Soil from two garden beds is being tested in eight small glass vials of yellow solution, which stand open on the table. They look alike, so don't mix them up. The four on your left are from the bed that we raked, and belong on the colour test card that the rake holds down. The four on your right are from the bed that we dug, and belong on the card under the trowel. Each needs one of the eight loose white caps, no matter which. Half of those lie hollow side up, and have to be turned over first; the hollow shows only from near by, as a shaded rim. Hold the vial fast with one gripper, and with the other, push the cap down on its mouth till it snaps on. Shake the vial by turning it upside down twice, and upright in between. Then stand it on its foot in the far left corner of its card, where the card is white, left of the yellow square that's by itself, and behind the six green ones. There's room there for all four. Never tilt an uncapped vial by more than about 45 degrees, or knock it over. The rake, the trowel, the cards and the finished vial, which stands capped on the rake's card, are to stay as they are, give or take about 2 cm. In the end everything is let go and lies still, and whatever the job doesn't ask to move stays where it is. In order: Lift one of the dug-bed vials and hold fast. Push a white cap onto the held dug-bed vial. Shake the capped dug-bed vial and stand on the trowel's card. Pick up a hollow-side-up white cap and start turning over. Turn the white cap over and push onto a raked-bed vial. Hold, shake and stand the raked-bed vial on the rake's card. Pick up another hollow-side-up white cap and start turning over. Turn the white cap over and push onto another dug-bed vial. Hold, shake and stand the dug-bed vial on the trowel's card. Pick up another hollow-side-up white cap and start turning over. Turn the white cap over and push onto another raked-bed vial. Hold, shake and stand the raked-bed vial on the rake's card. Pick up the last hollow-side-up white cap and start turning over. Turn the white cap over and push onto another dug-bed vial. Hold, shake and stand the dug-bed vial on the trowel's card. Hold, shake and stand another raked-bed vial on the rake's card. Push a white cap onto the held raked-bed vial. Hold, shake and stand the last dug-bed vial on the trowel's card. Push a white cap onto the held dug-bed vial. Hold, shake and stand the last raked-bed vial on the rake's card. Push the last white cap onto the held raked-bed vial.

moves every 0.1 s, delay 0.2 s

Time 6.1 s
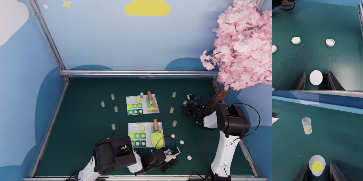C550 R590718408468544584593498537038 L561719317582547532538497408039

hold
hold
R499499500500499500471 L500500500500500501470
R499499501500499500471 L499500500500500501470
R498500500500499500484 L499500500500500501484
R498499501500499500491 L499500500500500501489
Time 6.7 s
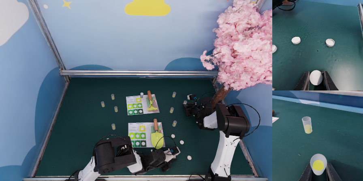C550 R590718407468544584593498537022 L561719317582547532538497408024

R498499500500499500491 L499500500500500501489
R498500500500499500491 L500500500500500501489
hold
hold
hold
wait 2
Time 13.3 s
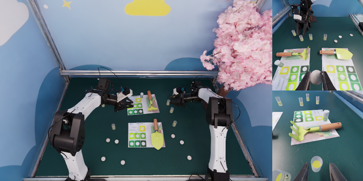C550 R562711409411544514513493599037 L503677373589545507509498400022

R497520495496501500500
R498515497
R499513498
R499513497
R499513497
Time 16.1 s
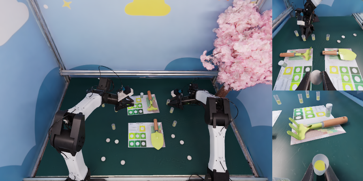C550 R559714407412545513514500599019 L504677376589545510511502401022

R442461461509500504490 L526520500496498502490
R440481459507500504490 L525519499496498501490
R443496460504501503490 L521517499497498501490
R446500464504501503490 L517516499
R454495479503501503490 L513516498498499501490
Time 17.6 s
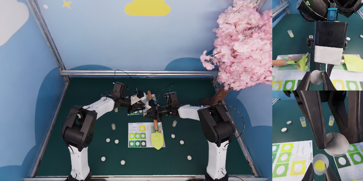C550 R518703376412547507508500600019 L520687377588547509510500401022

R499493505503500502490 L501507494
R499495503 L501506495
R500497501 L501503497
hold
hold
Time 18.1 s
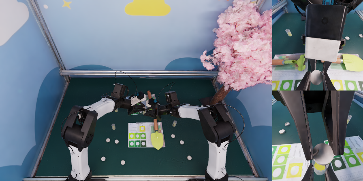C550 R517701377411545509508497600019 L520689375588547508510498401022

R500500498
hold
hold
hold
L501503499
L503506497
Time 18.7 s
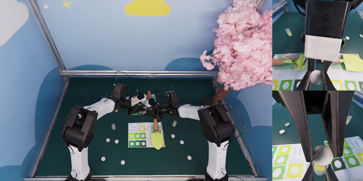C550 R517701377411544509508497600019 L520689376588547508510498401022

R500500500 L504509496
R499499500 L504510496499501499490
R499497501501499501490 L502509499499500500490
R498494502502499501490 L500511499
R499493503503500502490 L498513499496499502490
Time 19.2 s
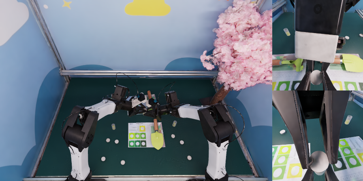C550 R517701377411544508508497600019 L521691374588547508510499401022

R499492503503500502490 L496516499495498503490
R500491504503500502490 L494517499494498504490
R500491505503500502490 L492519499494497505490
R499486505505499503490 L491522498493497506490
R497480505506498504490 L490527496491497507490
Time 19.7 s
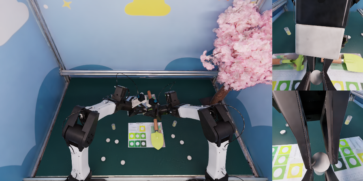C550 R517701377411544508508497600019 L521692375588547509511499401022

R496474506508498506490 L488533494489496509490
R495468507510497508490 L487539492487496510490
R495468507510497507490 L487538491487496510490
R495469507510497507490 L488537491488496510490
R498481506506499504490 L492524494491498506490
R500493504503500501490 L495512497495499503490
R500493504 L494513498495499503490
R500493504503500501490 L494514498495498504490
R500492504 L495514498495498504490
R500492504 L495514498495498504490
R500492504 L494514498495498504490
R500493504 L493514499495498504490
R500493504 L494513498495498504490
R500493504 L495513498495499503490
R500493504503500501490 L495512497495499503490
R500493504503500501490 L496512498496499503490
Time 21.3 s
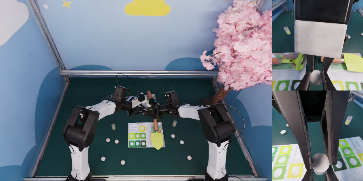C550 R517701377411544508507497600019 L521693375587548509511498401022

R500492505503500502490 L496510498496499503490
R500492505503500502490 L496510499496499503490
R503506501499501498490 L499497499500501499518
R506520496496502494490 L502485499503504496518
R526512494502501496490 L493477493503506496514
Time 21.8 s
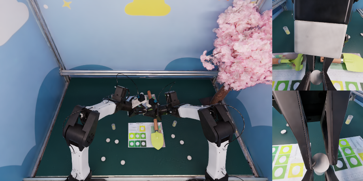C550 R517701377411544508507498600019 L521693375587548508511497401023

R545508488506499497490 L485463490506508494500
R551475493528499500490 L472457490507508493500
R543444496547497502490 L464449492509507491500
R528422489562495502490 L467448495509504492500
R519414486569494501490 L474453496507502494500
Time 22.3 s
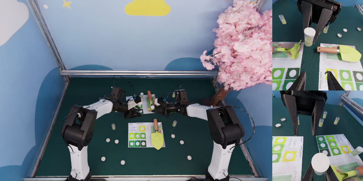C550 R531693381411541520512477597019 L513696372585553505512490401038

R521421477570496499490 L490458498508503494500
R524427474569499497490 L501460503510504493500
R526434465569503495490 L507460506512504492500
R525435459569506494490 L508460507513504492500
R523441449569508493490 L509461506513504492500
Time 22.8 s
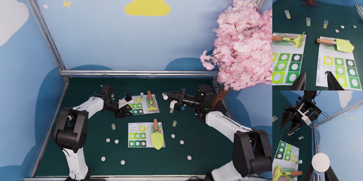C550 R542653373409506540510408537019 L502693371584555505515487402038

R522446445569510493490 L509462506513504492500
R519456438568512492490 L508462507513504491500
R518463435568513492490 L508462507513504491500
R515474432566515492490 L508464507512504492500
R513481431565516493490 L507471505510503493500
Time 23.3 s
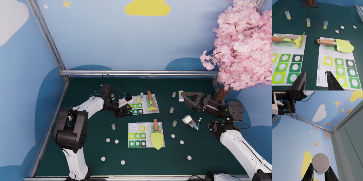C550 R552624348411474536501418442019 L502691371584554506514488402038

R510491433561517494490 L504485503506502496500
R510496435558517495490 L502498500
R507504467532512499490 L500505501499499501500
R505509497508507503490 L498508503498497503500
R506520540466499510490 L488517499494489508500
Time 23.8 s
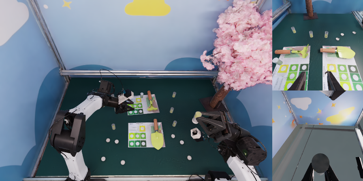C550 R556614316411459518481499402019 L504681373588547509511499401038

R507530566437495515490 L477525495490480514500
R508540579418492520490 L459538479484468522500
R508548584409492522490 L445545468481460527500
R508555579407494524490 L436549459479455530500
R507560573407497525490 L432550456479454531500
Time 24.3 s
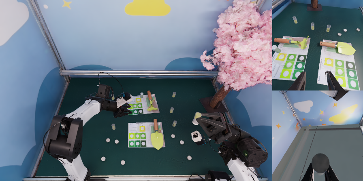C550 R557618321411462527484471406019 L499687368580557517526493404038

R506567563407500525490 L430551454478453531500
R505574557406502525490 L430552450478454531500
R504583547405504524490 L435549451479457529500
R503589538404505523490 L442546453481462527500
R502594525404507521490 L455540465486470521500
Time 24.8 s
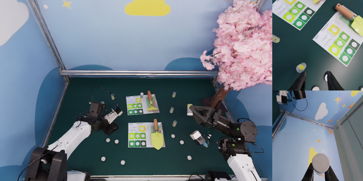C550 R558631338414481548505405470019 L479700351546582534570490430038

R501595514405509520490 L465535474490478517500
R500596500405511518490 L478530483492487512500
R500596488405512517490 L487527489493493508500
R500591477407513514490 L490520494495496506500
R500585468410514512490 L491517495496496506500
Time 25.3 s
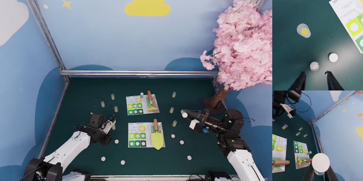C550 R558652345417513554527425560019 L469711341523592531587495450038

R499562475437510506490 L491513496497496506500
R499542485463506502490 L491511496498496506500
R500509503505500495490 L490512495497496506500
R500485519536496490490 L489512495497496506500
R500467523557494486490 L491511495497497505500
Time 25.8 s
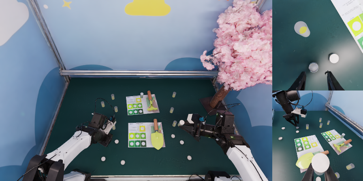C550 R559668341418537544540482590019 L469713341522593530587495451038

R500458522566494484490 L493507497498498504500
R500456514569495483490 L496503499
R500457507569496482490 L499500500
R499459498569499481490
R500458493569502481490
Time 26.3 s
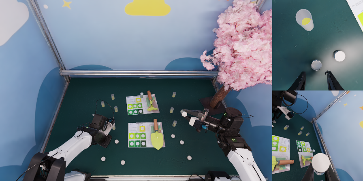C550 R558648346418510556526419553019 L467715340517594528589498454038

R500460485570504481490
R500461480569506482490
R501467475569508483490
R500470470568510484490
R500476465568512486490
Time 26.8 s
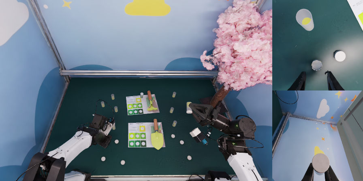C550 R558628338415477548503408462019 L467715340517594528589498454038

R499479460568512487490
R500488461563513490490
R500493463558513492490
R501500478537509497490
R502504495518506501490
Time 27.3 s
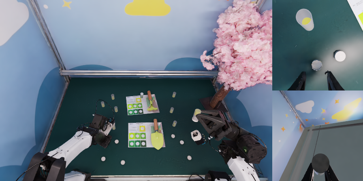C550 R557616320412460525483478404019 L467716340517594528589498454038

R503508509503504504490
R504510517494503505490
R504511520490502506490
R504510521489501506490
R504507519489501506490
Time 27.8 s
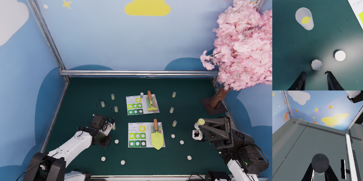C550 R556614312410458515478513403019 L467716340517595528589498454038

R504502516491501506490
R504499510495501505490
R503498505498501504490
R501498502
hold
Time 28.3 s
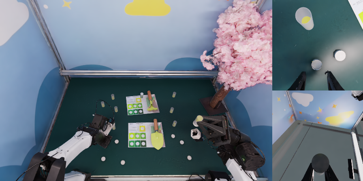C550 R557617317412456520476503403019 L467716340517595528589498454038

R500499498
R499500497
R499500496
R499495517480493511490 L502503505502500499500
R500490537459487523490 L504506510504500498500
R497489555442481532490 L504510510504500498500
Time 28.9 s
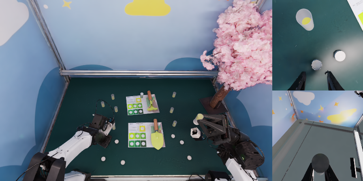C550 R557616318414454521476500403019 L467715340517595528589498454038

R497488566434479536490 L503513508503500499500
R492493569433479537490 L501514501500500500500
R488499568433481538490 L500515496
R481510568432482537490 L499511495
R477519568431484537490 L499508495
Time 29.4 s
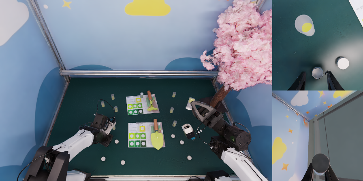C550 R553615336425445537511434425019 L468718343517594529588498453038

R471531565431487536490 L499505497
R466541562431489536490 L499505497
R459553554432493534490 L499505497
R455560547433497533490 L499505497
R454566534437502530490 L499504497
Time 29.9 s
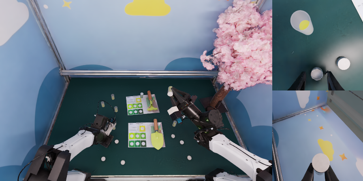C550 R539627360434465567551414505019 L468719342517594529588498453038

R454569525440507528490
R457572514445512525490
R459574507449516523490
R462573496455519521490
R464573489460522518490
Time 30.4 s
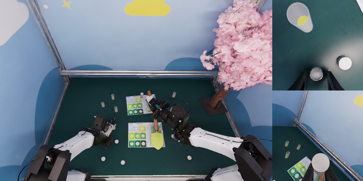C550 R518658370442509581572458555019 L467721341517594529588498453038

R464568486468519516490
R463563487474517515490
R470554497485511513490
R475546505493505512490
R481536511498502510490
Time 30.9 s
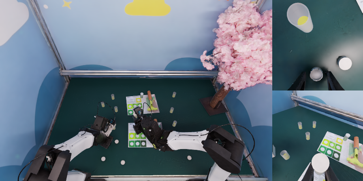C550 R503690363457542580586490551019 L467721341517594529589498454038

R482527514501500510490
R483517514502499510490
R483511515503499511490
R484505514503499511490
R484503512502499510490
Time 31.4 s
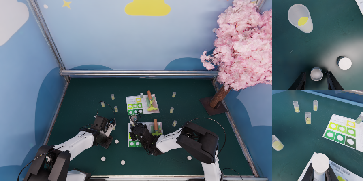C550 R500712364462548579587491548019 L467721341517594529589498454038

R485501510502498510490
R486500509502498509490
R488501508501498509490
R488501506501498508490
R489499506501498507490
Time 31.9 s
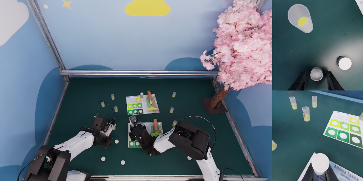C550 R500717366462547580588492547019 L467721341517594529589498454038

R489499505500498507490
R490499504500498506490
R490499504500498506490
R491499504500498506490
R491499504500498506490
R492499503499498505490
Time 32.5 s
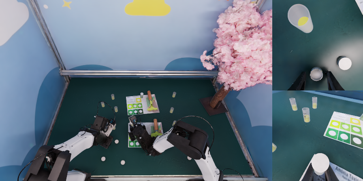C550 R499717367461545580588494547019 L467721341517594529589498454038

R494499501499498503490
R496499500499498502490
R497499499
hold
hold
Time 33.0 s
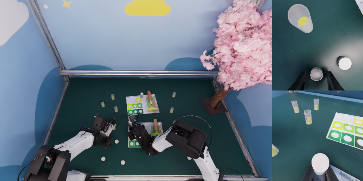C550 R497717367458544579588497548019 L467721341517594529589498454038

hold
hold
L500500501499500500471
L501500501499500500471
L501500501499500500484
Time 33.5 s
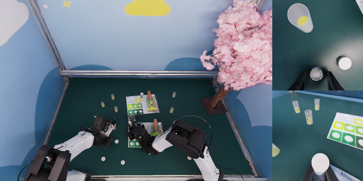C550 R497717367457544579587498548019 L467721341517594529589498454032

L500500502500500500489
L500500502500500500489
L500500502500500500489
L501500502
L501500501
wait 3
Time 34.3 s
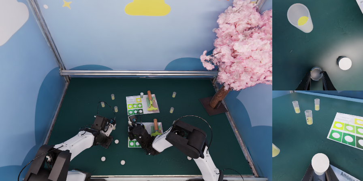C550 R497717367457544579587498548019 L467721341517594529589498454022

R501499501500500500518 L500498503
R501499501501500500518 L501495506502500500490
R501499499501500500513 L499497501500500500490
R502499498 L498499495498500501490
R506498492 L500485495498500499490
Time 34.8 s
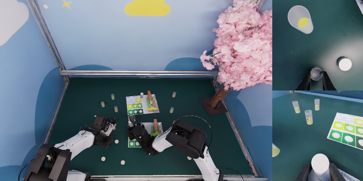C550 R497717367457544579587498548035 L468721342517594529589498454022

R510497487 L503471497499500498490
R515494481499501498500 L523439518516503486490
R516486477 L543413537532506474490
R509475476496498502500 L560396545548510464490
R504472476493496504500 L570386549557513458490
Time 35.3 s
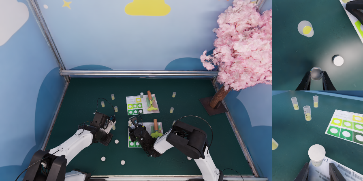C550 R499718365458545579588497548035 L470711344521592534588497453022

R507462481479491519500 L569382541562514455490
R510455481466486534500 L564380531564515454490
R521450490458485543500 L556385519562515454490
R526447499456485547500 L552383511564515453490
R527451499457484547500 L555406513555514458490
